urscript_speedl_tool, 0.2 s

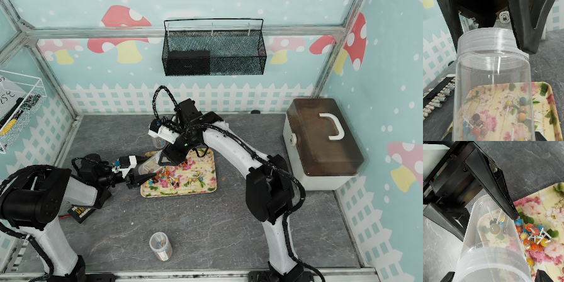R -150 673 472, -69 72 -1, 25 26 93, 56. L -207 728 468, 94 6 34, 32 25 -91, 55. Camera 864, 1 78 63, 100 -1 0

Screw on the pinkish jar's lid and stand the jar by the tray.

speedl(in_tool([-0.001, -0.001, -0.001, 0.01, -0.01, 1.66]), a=5) # right
rq_move(133) # right
speedl(in_tool([0.002, 0.000, 0.001, 0.00, 0.00, 0.00]), a=5) # left
rq_move(215) # left
